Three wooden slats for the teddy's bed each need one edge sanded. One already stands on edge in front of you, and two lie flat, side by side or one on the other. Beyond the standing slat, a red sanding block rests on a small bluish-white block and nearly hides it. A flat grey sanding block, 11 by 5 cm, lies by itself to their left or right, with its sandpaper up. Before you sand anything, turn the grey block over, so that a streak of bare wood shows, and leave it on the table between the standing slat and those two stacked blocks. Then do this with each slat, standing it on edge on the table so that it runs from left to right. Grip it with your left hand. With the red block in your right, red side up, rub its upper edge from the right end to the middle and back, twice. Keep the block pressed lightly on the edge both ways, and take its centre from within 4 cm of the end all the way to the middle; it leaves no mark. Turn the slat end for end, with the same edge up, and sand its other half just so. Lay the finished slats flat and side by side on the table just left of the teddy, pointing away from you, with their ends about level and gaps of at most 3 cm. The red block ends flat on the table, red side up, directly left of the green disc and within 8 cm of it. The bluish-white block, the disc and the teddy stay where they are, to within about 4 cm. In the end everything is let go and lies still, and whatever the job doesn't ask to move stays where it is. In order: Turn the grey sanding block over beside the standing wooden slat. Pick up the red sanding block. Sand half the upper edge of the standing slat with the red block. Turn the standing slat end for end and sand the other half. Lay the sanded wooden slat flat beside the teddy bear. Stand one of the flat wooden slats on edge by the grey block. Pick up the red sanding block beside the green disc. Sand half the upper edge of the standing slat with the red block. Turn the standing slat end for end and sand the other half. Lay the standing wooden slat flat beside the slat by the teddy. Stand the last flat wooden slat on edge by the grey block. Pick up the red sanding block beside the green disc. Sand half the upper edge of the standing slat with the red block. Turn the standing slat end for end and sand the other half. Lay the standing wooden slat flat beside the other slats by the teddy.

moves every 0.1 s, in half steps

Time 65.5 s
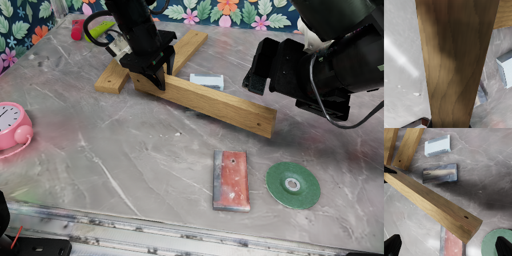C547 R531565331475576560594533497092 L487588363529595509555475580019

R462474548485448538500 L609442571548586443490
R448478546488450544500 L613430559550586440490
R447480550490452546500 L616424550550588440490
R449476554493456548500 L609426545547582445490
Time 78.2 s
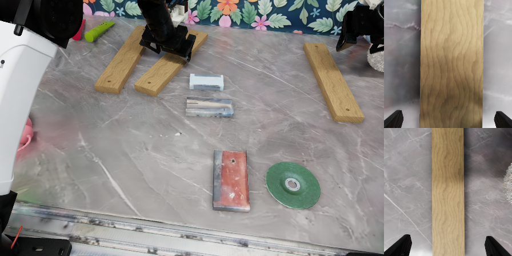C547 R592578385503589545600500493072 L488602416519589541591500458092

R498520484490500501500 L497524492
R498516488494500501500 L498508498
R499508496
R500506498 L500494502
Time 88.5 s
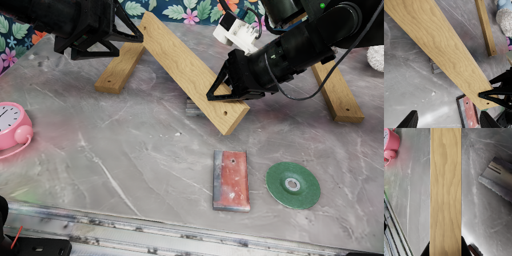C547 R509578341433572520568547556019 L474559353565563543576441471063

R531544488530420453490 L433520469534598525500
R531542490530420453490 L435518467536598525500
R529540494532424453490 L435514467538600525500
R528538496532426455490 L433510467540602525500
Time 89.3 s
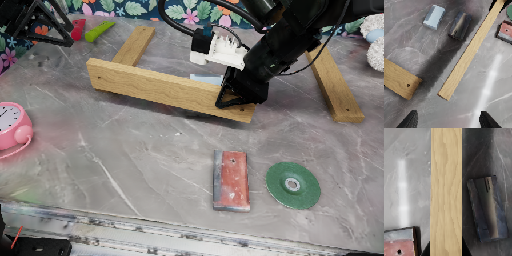C547 R514585345450585515519494598019 L448559360567573516527497404063

R513578476488488486490 L494556473520578509500
R514580472482496488490 L514570470507564503500
R514572470480500491490 L530576467496552499500
R512562470481502493490 L539578464487544496500
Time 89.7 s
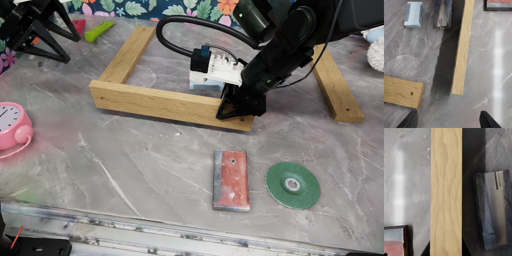C547 R515593345453587514515492599019 L448566359566575504497508400063

R510550472481504493490 L536570467485534494500
R510544472479504493490 L526556470483524494500
R510540470479504493490 L514538472485514496500
R512538470479504493490 L510528472485510496500
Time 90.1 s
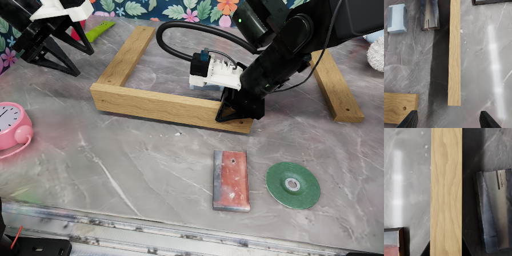C547 R515594345453587515515491599019 L451571358565576497485509401063

R512536468479504493490 L508524471483506496500
R512536468477504493490 L508524471481504495500
R511536466477504493490 L510522470481504495500
R513536466477504493490 L510522470481504495500
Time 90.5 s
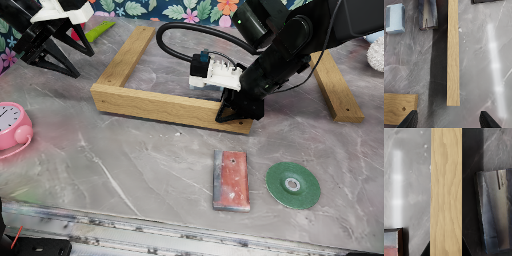C547 R515595345453587515515491599019 L451573357565576496484508402063

R512532468479502493490 L508518475481502495500
R510522470481502495490 L507510479485502496500
R505512477486502498490 L506502485492500497500
R500502486492500501490 L505498491
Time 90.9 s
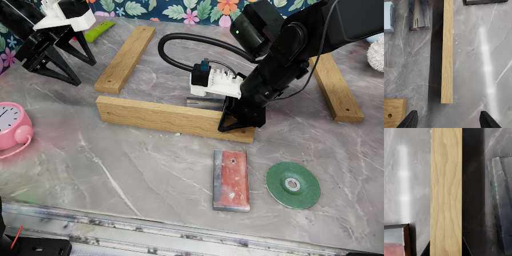C547 R516599343456589509516498599019 L452575355566575490483502402063

R499500490 L503496495
R499500494 L502494500
L502494502
L500496502
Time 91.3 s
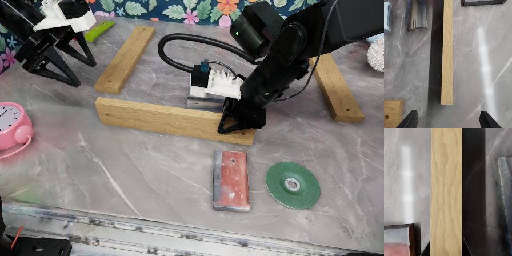C547 R516599341455589507516500599019 L452575354566574489483501402063

L500496502
L500496502
L500496502
L500496502
L500496502
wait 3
R500502502
R500506502
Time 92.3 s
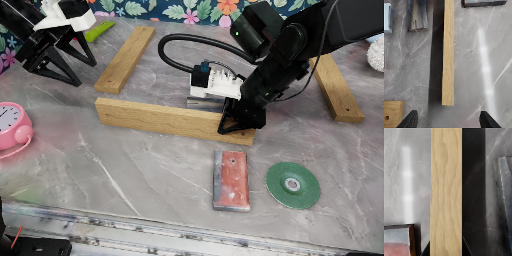C547 R516599341455589507516500599019 L453575354567574489483501401063

R500508502
R502510502
R502510502500500500532
R502508502500500498532
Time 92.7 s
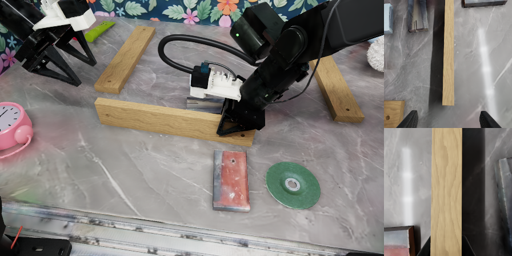C547 R515599341453588508515500599036 L453575354567574490483502401063

R504508501500500498527
R512512498499502492500
R514514498499502492500
R516514498497502490500
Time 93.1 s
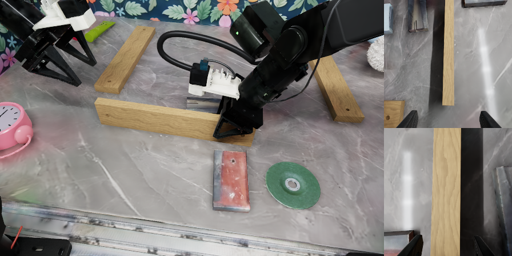C547 R514598342452587508515500599050 L453574354567574490483502401063

R516514498497502490500
R523504489494502487500 L499504504
R530494482490502483500 L499506506
R520450497498506488500 L499512506
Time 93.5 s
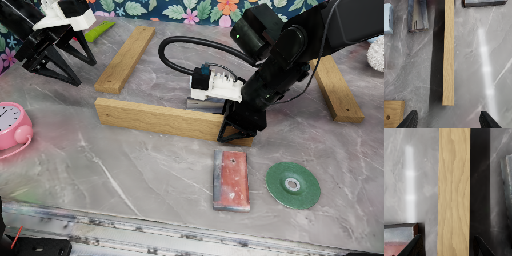C547 R517599340456590504515503599050 L453575354567574490483502401063

R505404520512510496500 L499520506502500500500
R496382527525528505530 L499526504
R497382521532544510530 L500534500
R511428490525568508516 L500534500
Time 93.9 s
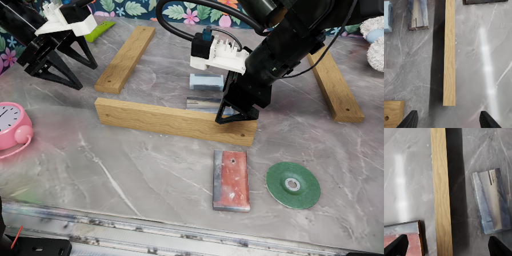C547 R515584342454587517522493597079 L453577354567574490483503402063

R522468471520588511500 L500536500
R531498459516602512500 L500534500
R531498465521612517500 L500534500
R530490471527616520500 L500528500498500500500
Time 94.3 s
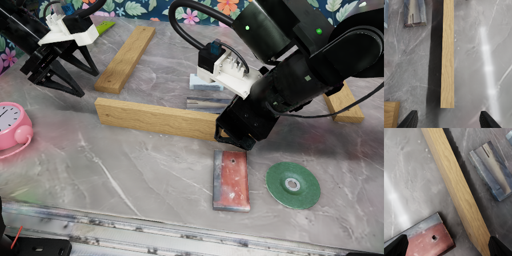C547 R517584329466585541559486579079 L453581354567574491483503402063

R535486473529618522500 L500522500
R532484471532616524500 L500518500
R536486469532616524500 L498516500
R526496468528612528500 L498514500
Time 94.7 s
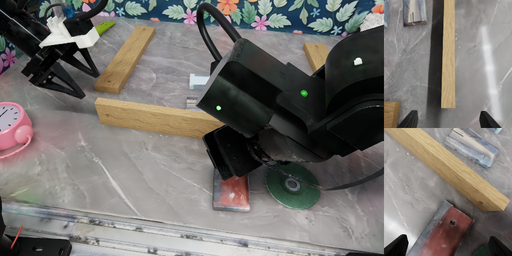C547 R517585319484578561589485543079 L453581354566574491483504402063

R510494468527608535500 L500514498
R504506471527592536500 L500514498
R504522471525576533500 L500514498
R518528481521554521500 L500510500
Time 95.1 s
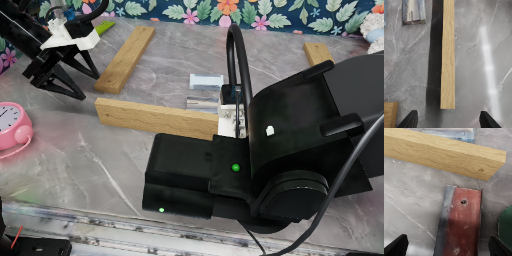C547 R514590311500573569600496505079 L453583354567574491483503402063

R523526491518536512500 L500506500
R519504505515522508500
R516494510515514504500
R516494514514508498500
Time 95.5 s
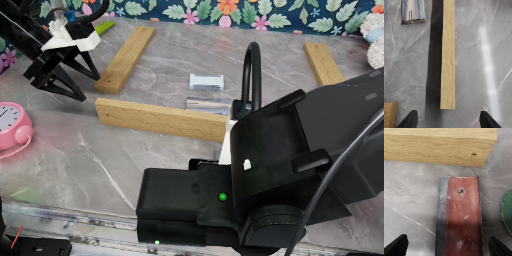C547 R515592309502572570600502495079 L453583354567574490483503402063

R516494514514504496500
R516494514513504494500
R516494512513502494500
R512492510511502494500
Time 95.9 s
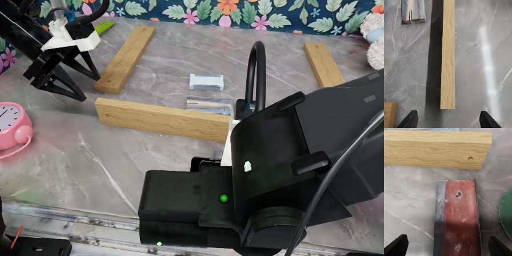C547 R516592310503569572600502493079 L453583354567574490483502401063

R511496507507502495500
R507498505503500495500
R504500501
hold
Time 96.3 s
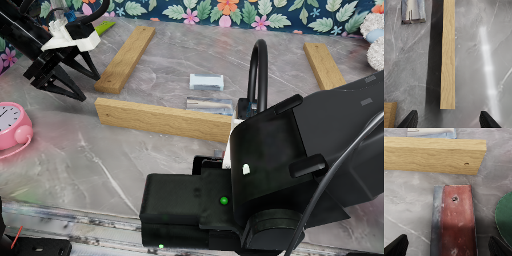C547 R517591311505567574600501492079 L453583354567574490483502401063

hold
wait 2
R489508506499502508500 L506512515508500499500
R476518514500504516500 L513526533518500499500
R479536525500506516500 L528546526514500500500
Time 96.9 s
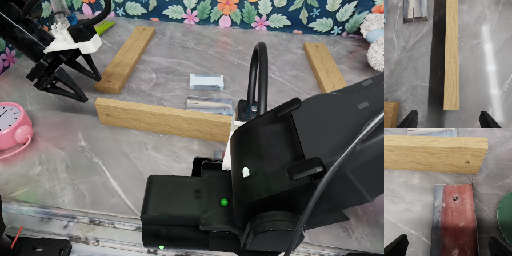C547 R516593311504567574600503492079 L453586355566575492483505402063

R487550534502506512500 L540558514510502499500
R501554536501504504500 L543560502502500498500
R505552532500502500500 L540558494497498496500
R501538524500500500500 L530542496497498496500
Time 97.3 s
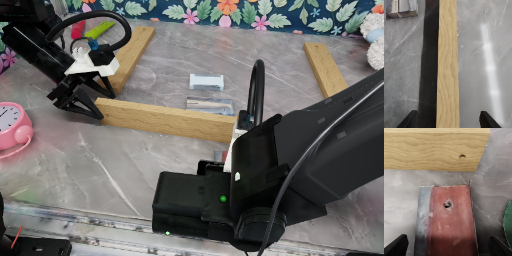C547 R519602316508568573599500489079 L459596353566575489482502402063

R497528519500498500500 L522530497497498496500
R492514511 L515512504
R489506508 L509502505
R489502506 L509498505
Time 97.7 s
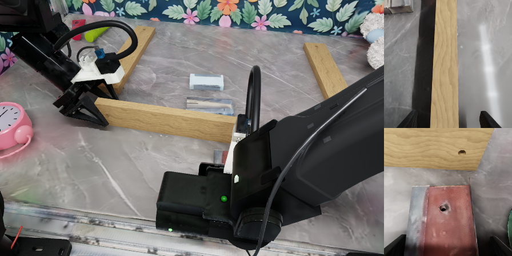C547 R520604317509568573599499490079 L460599352566575488482500402063

R491500505 L508498503
R493500505 L508498503
R495502505 L508496503
R497502505 L507496503
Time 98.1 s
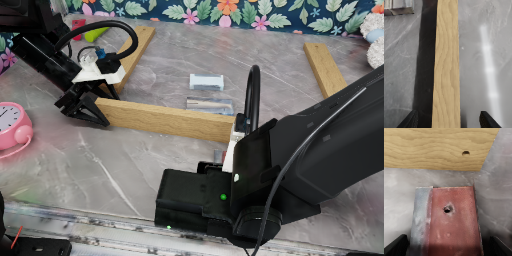C547 R519605318507568573599500490079 L461599352566574489482501402063

L504496501
hold
hold
hold
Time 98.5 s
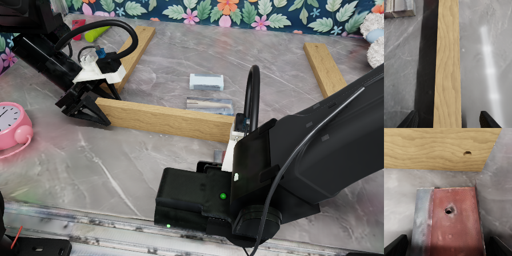C547 R519605318507568573599501490079 L461599353567573489483501402063

hold
R500500500500500500460 L500498500500500500460
R500500500500500500460 L500498500500500500460
R500500500500500500460 L500498500500500500460
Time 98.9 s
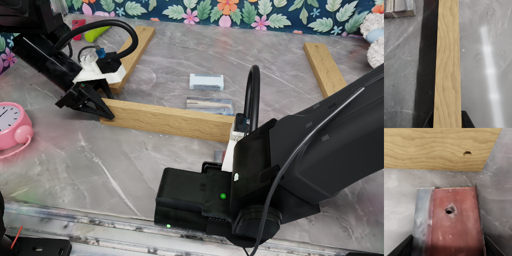C547 R519605318507568573599501490063 L461599353567573489483501402021

R500498500500500500460 L500498500500500500476
R500500500500500500460 L498498500500500500482
L500500500500500500482
L500500500500500500482
R512486498499500492490
R522472497498500486490
R521434503498500488490
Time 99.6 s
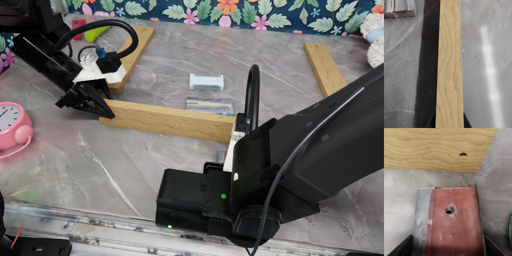C547 R521604318510567573599497490063 L461599353567573489483501402019

R511396508499500496490
R510368531501506504490
R519364548503510504490
R542398567502526498490
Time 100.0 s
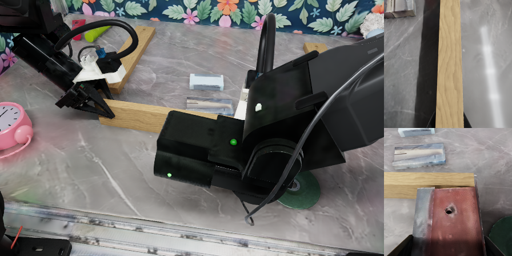C547 R522587324512567573599500484063 L461599353567573489483501402019

R555432575501538492490
R549462574503550495490
R538482571506556499490
R525494551507548503490
